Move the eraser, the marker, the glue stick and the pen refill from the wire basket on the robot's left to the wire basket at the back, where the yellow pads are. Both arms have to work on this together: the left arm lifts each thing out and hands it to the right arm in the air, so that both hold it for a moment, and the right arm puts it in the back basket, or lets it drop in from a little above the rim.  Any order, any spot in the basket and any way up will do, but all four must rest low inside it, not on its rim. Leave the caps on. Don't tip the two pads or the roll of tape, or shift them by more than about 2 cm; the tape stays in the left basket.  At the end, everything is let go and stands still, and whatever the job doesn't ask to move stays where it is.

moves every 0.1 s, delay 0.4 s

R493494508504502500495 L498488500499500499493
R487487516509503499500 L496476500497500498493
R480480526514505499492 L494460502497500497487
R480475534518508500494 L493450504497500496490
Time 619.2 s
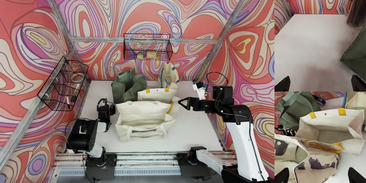C552 R572639343445561557583548529092 L441707378479542588598509519093

R485476534517509500500 L495464501495500497495
R487475535517511501493 L496473497491500496489
R487473536518511501493 L496477495488500496489
R485472535518510501500 L494469496490500496494
R485471534519510501494 L494460497492499496487
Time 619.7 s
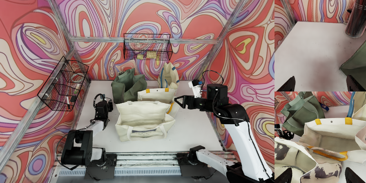C552 R563634347445554564583543535083 L439690380480541589598506519077

R486469533519510501494 L494459495492499496487
R485468532519510502500 L494460495491498495493
R491472525516508502500 L495473493493498496500
R490469525517508502493 L495473493493498496485
R489466525518508502493 L494472493492498496485
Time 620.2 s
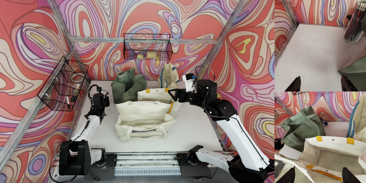C552 R555629358451544575587535535071 L438677381481550585598505519054

R484464528520508502500 L491460495493498496492
R482461531521508502493 L489456498494497496484
R482455531523508502493 L488462496492498496484
R485453528523508503500 L490473495490498496492
R485452526524508503494 L487474494490498496488
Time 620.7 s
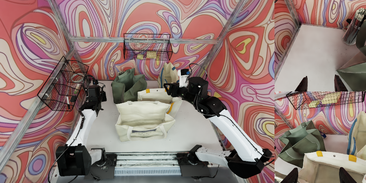C552 R548625367457534584589529534065 L435661381481555581598503521039

R486452525523508503495 L484473493490498496488
R488456521521507503500 L485477494491499496494
R490458518519506503500 L481478494492499497500
R492461515517506503500 L478480493491500497500
R494464512515505503500 L479483494492501498500
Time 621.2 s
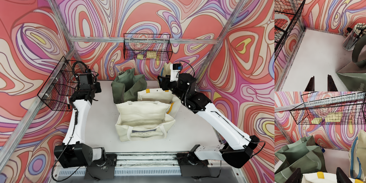C552 R540618378463518591592521533054 L430645382480560577597501524012

R497470506512504503500 L479486495493502499500
R501476502509503502500 L483492494494503499500
R502478499507502503500 L484492496494503499500
R502481499506502503500 L488494497496502499500
R501482499505501503500 L491495497496503499500
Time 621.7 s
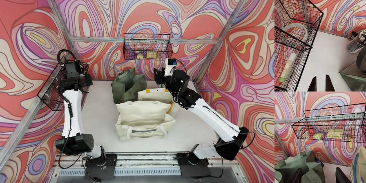C552 R535612385467505594593516532054 L420633381479565573596499528012

R501483499505501502500 L492497497497502499500
R500486499504501502500 L491495498498502499500
R500491500503501501500 L492496499
R500498500 L494497499
R500501501 L494496499
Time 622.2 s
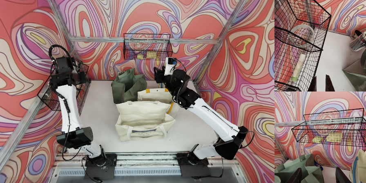C552 R536609385468501595594516531054 L414630381480568570596500527012

R499502501 L494496500498501500500
R499503501 L493495500
R499502500 L495498500
L497501498
hold
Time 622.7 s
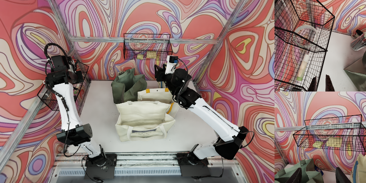C552 R536606385469498595594517531054 L411629381481569570596500527012

hold
hold
L499498501
hold
hold
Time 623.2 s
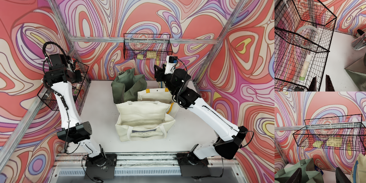C552 R535607385469498595594516531054 L410628380481570569596500527012

hold
hold
hold
hold
L496505506497505503520
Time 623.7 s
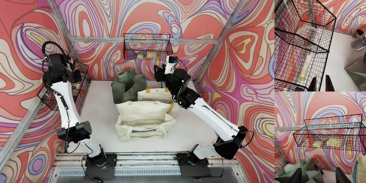C552 R535607385469498595594516531054 L410628381481570569596500526012

L492510511494509506520
L489517516491514510510
L490523516487518512500
L492521512486519515500
L493516508487519518500
L492520502485514518500
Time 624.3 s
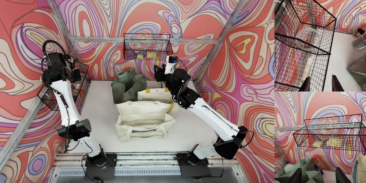C552 R535607385469498595594516531054 L407629384482571568598505520031

L490524499483509519500
L490528498482504516500
L491531498482501514500
L494530499485501507500
L494529499488502501500
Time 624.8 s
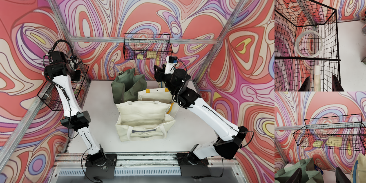C552 R535607385469498595594516531054 L402636389480577560597525499031

L493527502492502495500
L493525503494502492500
L493519502498501491500
L496514500499501491500
L501511499500501493500
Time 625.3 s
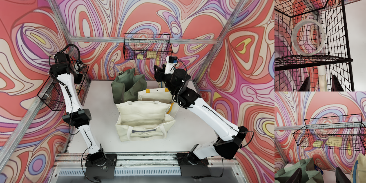C552 R535607385469498595594516531054 L400646390477585548594532490031

L502503501503501495500
L502505500502501497500
L500498500504500500500
L500493499505500502500
L500491499505500502500
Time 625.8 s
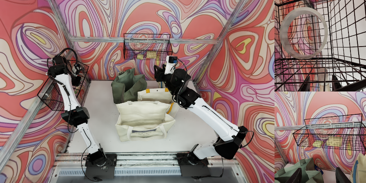C552 R535607385469498595594516531054 L397655390486589544597521489031

L500494499504500502500
L499497498503500501500
L500500497
L500501497
L500501497
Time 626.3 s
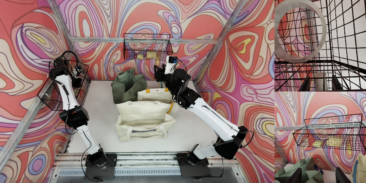C552 R535607385469498595594516531054 L396658391487588545597520490031

L500501497
L500501496
L500501496
L500501496
L501501496
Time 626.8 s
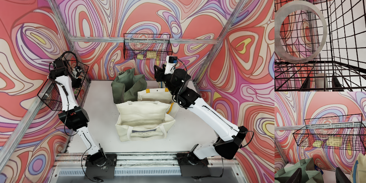C552 R535607385469498595594516531054 L396657391486587547597521489031

L501501496
L501501496
L501501496
L501501496
L501501496
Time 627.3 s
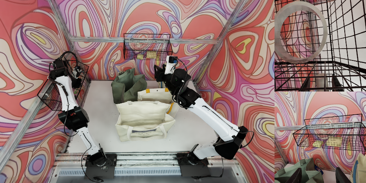C552 R535607385469498595594516531054 L396657391486587548597521490031

L501501496
L500501496
L500501495498499500495
L501502493499499500495
L501502493499499499492
L500502494498499499492
L498502497498499500492
L498503497498499500492
L497503497498499500492
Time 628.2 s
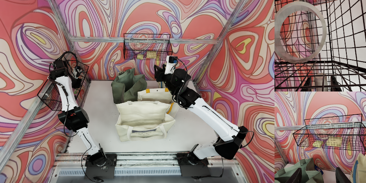C552 R535607385469498595594516531054 L397657390487586549597521489024

L498503497498499500492
L498503497498499500495
L497502498498499500495
L497502498499499500506
L497502498
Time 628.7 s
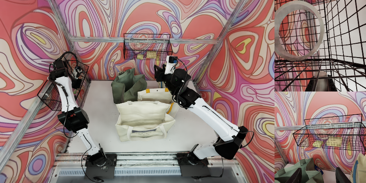C552 R535607385469498595594516531054 L397657390487586549597521489017

L497502498
L497502499
L497502499
L497502499
L497502499
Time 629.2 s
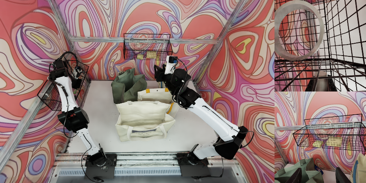C552 R535607385469498595594516531054 L397657390487587548597521489017

L497502499
L497502499
L499500501500499499500
L501497503500499497500
L503492504501500496500
L504490506503500495500
L508486512507502494500
L512482515510503493500
L516472516514504491500
L520466517517505489500
L525461516519505487500
L529460516520505485500
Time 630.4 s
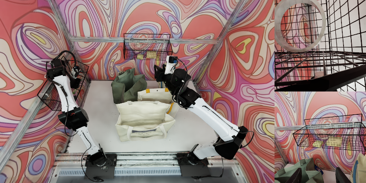C552 R535607385469498595594516531054 L397654387489589545598516491017

L533460515519504485500
L535458515519503486500
R494501497499500502500 L540456514519503487500
R488503494499500504500 L544455513518503488500
R476505489499500508500 L549455511517503488500
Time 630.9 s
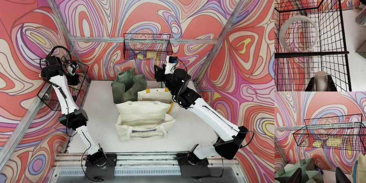C552 R535607385469498595594516531054 L403644387500583556600505493017

R469508486498501511500 L551455510516502489500
R465511487498502513500 L553457508515501488500
R465515490497503514500 L555458507514501487500
R476515498497504510500 L545464508513502490500
R480514499497505509495 L545468509512502488500
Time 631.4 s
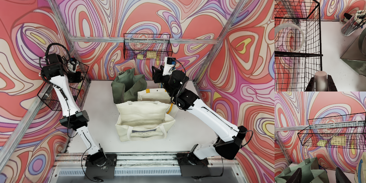C552 R529606380466497594592521533054 L413636387508578563600491498017

R482511498498505509495 L547470508510501487500
R478511495498504510500 L555469507510501485500
R482510498498503507500 L546469507511502488500
R483510498498503507500 L545467505511502486500
R481509497498503508500 L547467505511501485500
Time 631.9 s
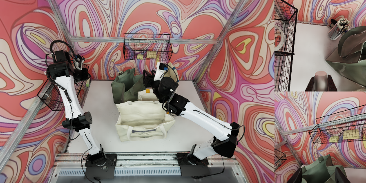C552 R518609374468495595589534532050 L427631386515575564598479503017

R476508494499502509500 L554468505510501482500
R480506496499502507500 L549469505511503485500
R481504497499502508500 L548466506512502484500
R481501496499503510500 L548465508512502483500
R477501493499502511500 L555466509511502480500
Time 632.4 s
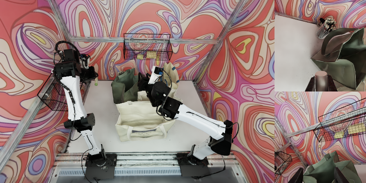C552 R510612370469494595586542531049 L442629384523574563593464507017

R481503495499502508500 L547468509512503484500
R480505495499502508500 L547467508511502483500
R479504495499503509500 L547464508512502483500
R476503493499502510500 L548463508512502482500
R481504495499502507500 L540466508512503486500
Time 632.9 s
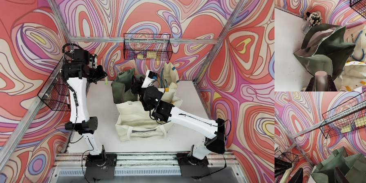C552 R502614366470493595582550530049 L458626383534571562586450511017

R484505497499502507500 L534466508512503486500
R486504498499502507500 L532467508512503487500
R484503497499502507500 L533467507512504488500
R483505496499501505500 L533468506512505489500
R486506498499501504500 L529469505512504490500
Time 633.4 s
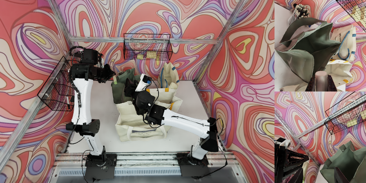C552 R495615363471492595577557528049 L468624383540567562578439516017

R488506499499502503500 L526468506512504490500
R489505500499502503500 L526469506513505491500
R488505499499501503500 L525469506513505491500
R487506499 L526469506513505492500
R489506500500501502500 L525470505513505492500
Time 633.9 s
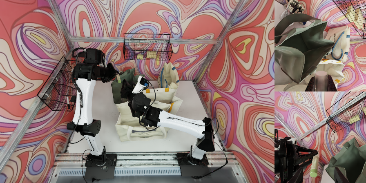C552 R491615361473491596574562527049 L474622383544565562573434519017

R490506501 L522470505513505493500
R493506502 L518471506513505494500
R493506502 L516471505513505495500
R493506502 L516472505513506495500
R493506502 L516472505513506496500
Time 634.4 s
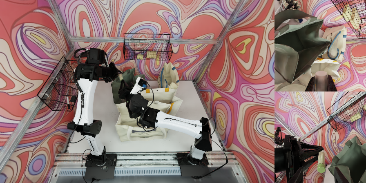C552 R489615360474490596572565526049 L477621383546564562569431520017

R494506502 L515475506512505496500
R496504501 L511478506511504497500
L506485507508502497500
L503490506506501498500
L501494504504501499500
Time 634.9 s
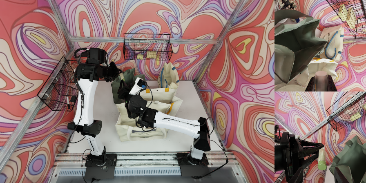C552 R487617360474490596572565526049 L480618382549560564568429515017

L500497502
hold
hold
L498500499
hold
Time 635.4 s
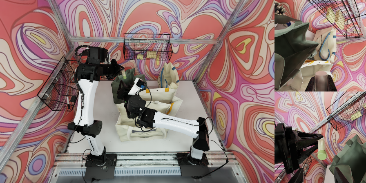C552 R487617360474490596572565526049 L482614385552554566567426508017

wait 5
R500499509
R501498518
R501498517
R500499520
R497500518
R494500517499497498500
R495502516499497498500
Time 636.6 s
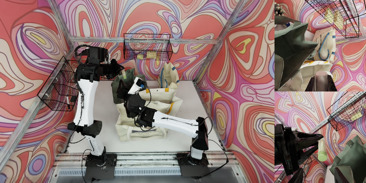C552 R487616363476489596572565525049 L482614385552554566567426507017

R496502511499497498500
R496502509
R495502509
R495502511
R496502512
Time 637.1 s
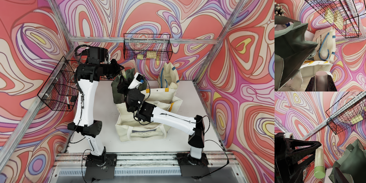C552 R487615369476490597572565525049 L482614384552554566567426507017

R496502511
R497502507499498500495
R498502504499498500495
R498502503500498500492
R498502503500499500492
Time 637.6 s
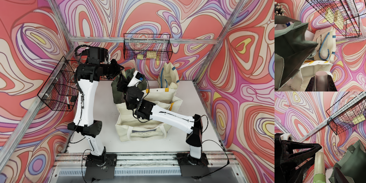C552 R486615372476490596572564525049 L482614384552554566567426508017

R499502503500499500492
R499502503500499500492
R499501502500499500492
R500501501500499500492
R499501500500500500492
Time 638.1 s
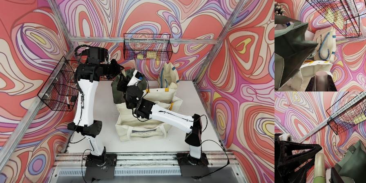C552 R485615372475490596572564525037 L482614384552554566567426508017

R500501500500500500492
R500501500500500500492
R500501500500500500492
R500501500500500500492
R500501500500500500492
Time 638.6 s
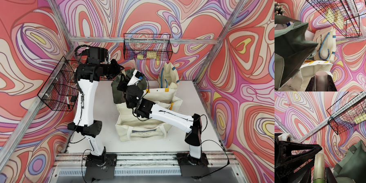C552 R485615373474490596572564526022 L482614384552554566567426508017

R500501500500500500495
R500500500500500500495
R500501500500500500506
hold
hold
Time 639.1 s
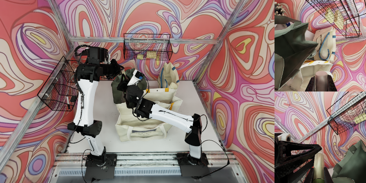C552 R485615373474490596572564526017 L482614384552554566567426508017

hold
L500500500500499500520
L500500500500500500520
L500500500500499500512
hold
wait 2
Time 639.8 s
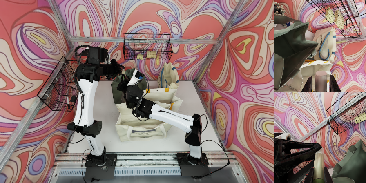C552 R485615373474490596572564526017 L482614384552554566567426508036

L496498499
L493497498500499501500
L491496495500499502500
L490495493500499503500
R506497507500500498500 L486500495499498504500
R512495514501500497500 L485506496497498505500
